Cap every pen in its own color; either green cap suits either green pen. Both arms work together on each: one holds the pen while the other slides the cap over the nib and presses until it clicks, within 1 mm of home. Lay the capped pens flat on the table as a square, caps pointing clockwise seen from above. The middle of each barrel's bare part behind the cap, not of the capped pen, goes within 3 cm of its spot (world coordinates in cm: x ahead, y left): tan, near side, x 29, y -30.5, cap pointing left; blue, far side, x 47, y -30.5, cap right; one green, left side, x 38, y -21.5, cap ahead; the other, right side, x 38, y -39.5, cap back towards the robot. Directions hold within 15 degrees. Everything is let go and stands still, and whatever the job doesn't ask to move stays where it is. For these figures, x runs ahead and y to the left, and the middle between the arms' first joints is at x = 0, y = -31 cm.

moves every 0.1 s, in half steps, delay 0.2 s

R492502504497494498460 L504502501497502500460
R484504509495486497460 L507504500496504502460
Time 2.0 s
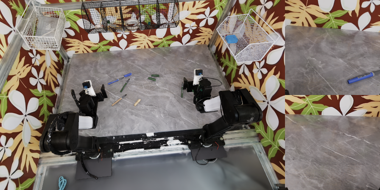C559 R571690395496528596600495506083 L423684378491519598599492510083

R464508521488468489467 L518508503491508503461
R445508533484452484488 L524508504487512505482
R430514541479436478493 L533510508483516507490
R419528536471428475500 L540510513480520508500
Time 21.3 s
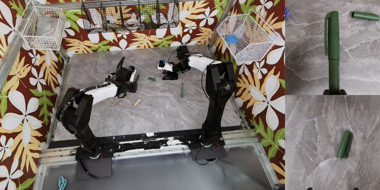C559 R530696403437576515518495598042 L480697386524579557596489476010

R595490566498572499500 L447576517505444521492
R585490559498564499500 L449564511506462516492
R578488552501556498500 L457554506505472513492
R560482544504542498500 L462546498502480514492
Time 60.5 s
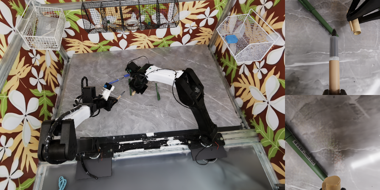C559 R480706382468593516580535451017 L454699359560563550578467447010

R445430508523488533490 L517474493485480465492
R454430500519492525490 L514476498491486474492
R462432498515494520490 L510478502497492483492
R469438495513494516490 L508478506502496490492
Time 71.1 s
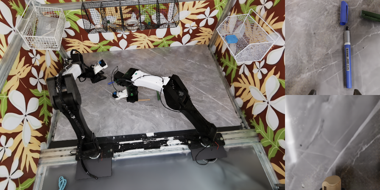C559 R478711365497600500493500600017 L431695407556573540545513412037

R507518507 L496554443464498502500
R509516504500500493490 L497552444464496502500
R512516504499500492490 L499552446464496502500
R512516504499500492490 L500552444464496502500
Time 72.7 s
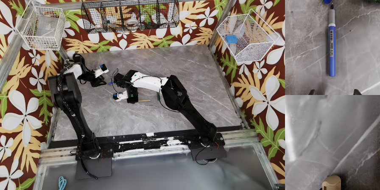C559 R478714366500600499492500600017 L430703400554579528545501411037

L499496504
L499496504
L499496504
L500496503
L500496503
L500496503
L499496502
L500496503
R499498502502500501527 L500496503
R500498500502500501527 L500496503
R499498502502500501522
hold
R498488499
R498476499
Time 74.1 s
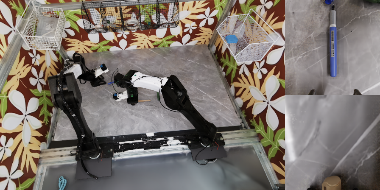C559 R478714366500600500492500600042 L430702400554579528545501411037

R497444500
R494414501
R496402527502500514500
R507414546502498521500
R522456574501496530500
R519472596505494542500
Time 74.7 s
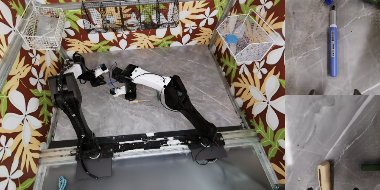C559 R476702370494600503492497600042 L430702400554579528545501411037

R505482608509490557500
R485484616513486565500
R469482622517484573500
R461478629520482580500
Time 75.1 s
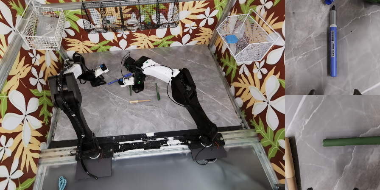C559 R485704389474597503495495600042 L430702400554579528545501411037

R465476627520482580500
R465478627519482577500
R466488605516482567500
R464504582512482557500
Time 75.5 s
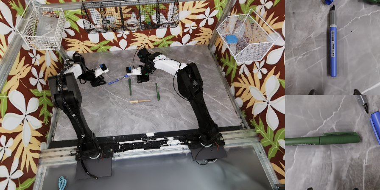C559 R486702410444582511497485599042 L430702400554579528545501411037

R466500552508484545500
R462486534509484536500
R463476518508486527500
R470480511508490520500
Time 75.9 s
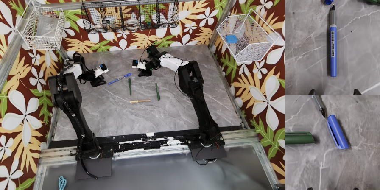C559 R486705419431572511497483598042 L430702400554579528545501411037

R476488503504492515500
R481496499502494511500
R484500499500494507500
R487502498500494507500
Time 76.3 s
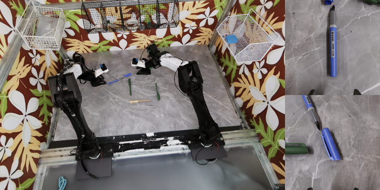C559 R484703420427568511496479598042 L430702400554579528545501411037

R488502499498496506500
R493502500
R494498501
R496496502
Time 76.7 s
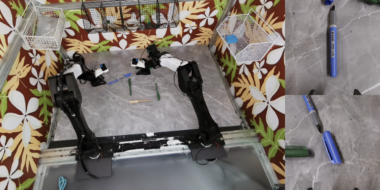C559 R482703420426566509494480598042 L430702400554579528545501411037

R498496503
hold
hold
hold
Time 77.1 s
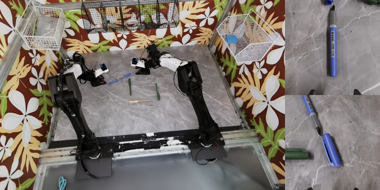C559 R482702420425565510494479598042 L430702400554579528545501411037

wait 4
R488502499500500500494 L513504506
R474504499500500500494 L524506512
R445510498 L551518525
R421514494 L577530539
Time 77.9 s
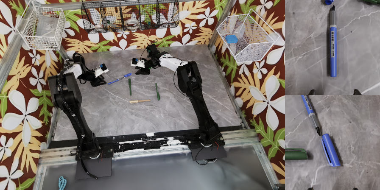C559 R481703421425565510494479598037 L431702400554579528546501411037

R425522492 L567542537
R442530492496504495500 L543550530
R476536500495508494500 L510548521500494503500
R496538509497508493500 L491546516502492504500
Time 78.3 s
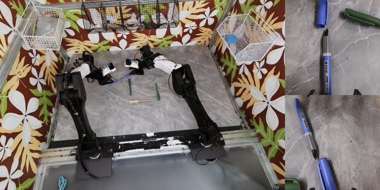C559 R468705420423563508492477597037 L444705404557578526542500409037

R505534511497508493500 L490544508501494506500
R505526513501506496500 L490546500498496506500
R504516515502506497500 L491544496497496505500
R504508515504506498500 L492542494497496505500
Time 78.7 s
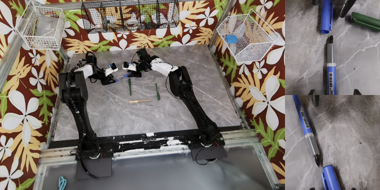C559 R467711420424565507493480598037 L444708407557577529544502410037

R504506512502506497500 L490536493495496504500
R506510509501506496500 L490532493494496505500
R506510509501506496500 L490530493494498505500
R506510509501506496500 L490528493495498507500
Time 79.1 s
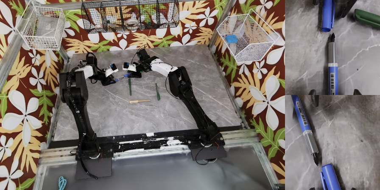C559 R467711420424565508493480598037 L444710407557577529544502410037

R506510509501506496500 L490526493497498505500
R506510509501504496500 L492520494
R506510509501504496500 L495516494
R507510507501504496500 L495510497
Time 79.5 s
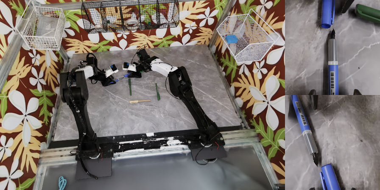C559 R467711420424565508493480598037 L444712407556578529545501410037

R508510503 L497506498
R507510500
R507510500
R506508499
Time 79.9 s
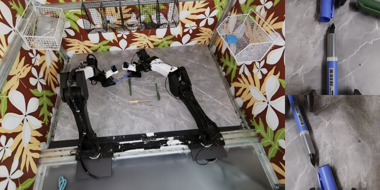C559 R467711421424565509493479598037 L443713406555579529545501411037

R506508499
R506508499
R506508499
R506508499
R504508498
R504508498500502497463 L501500498500500500463
R504508498500502497463 L501500498499500502463
R504504498498502499484 L500500500499500502483
